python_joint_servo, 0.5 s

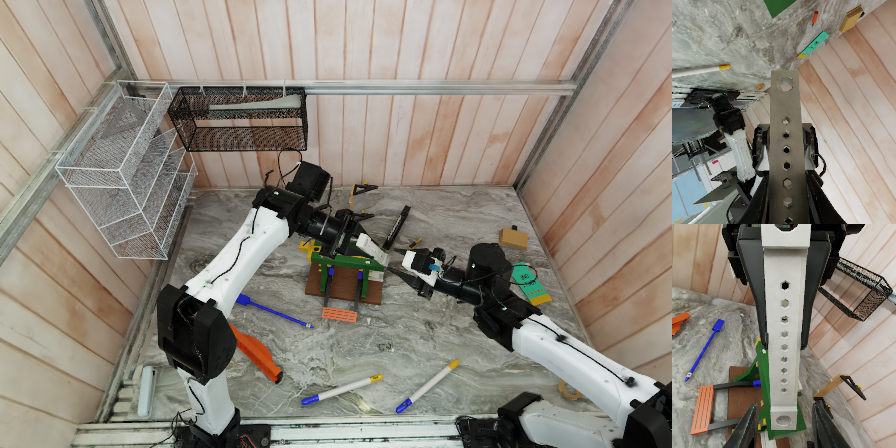R joints 26 64 37 16 -32 -35, 291 -67 250, 52 84 -17, 79 -40 47, 38. L joints -28 104 104 -60 55 -92, 303 -10 278, -14 -86 -49, 80 -39 46, 25. Camera -123 71 887, 63 -2 -78, -2 -100 0
right.servo_j([0.452, 1.125, 0.653, 0.281, -0.553, -0.610])
right.gripper.move(0.038)
left.servo_j([-0.490, 1.820, 1.813, -1.054, 0.969, -1.611])
left.gripper.move(0.025)

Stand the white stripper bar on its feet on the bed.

right.servo_j([0.438, 1.086, 0.648, 0.227, -0.564, -0.615])
right.gripper.move(0.039)
left.servo_j([-0.490, 1.820, 1.809, -1.054, 0.969, -1.611])
left.gripper.move(0.000)
